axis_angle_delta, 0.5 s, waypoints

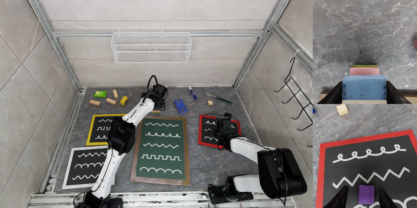R 316 -348 56, 61 -29 -73, -47 -88 -4, 49. L 521 -2 73, 51 -7 -86, -13 -99 1, 60. Camera -111 69 898, 62 -7 -78, -11 -99 1

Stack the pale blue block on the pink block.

right position: 0.0 0.0 0.0; rotation: 0.21 -0.95 -0.23 0.1; gripper: 4.9
left position: 0.7 -0.4 0.0; rotation: -0.47 -0.68 -0.56 1.2; gripper: 4.3
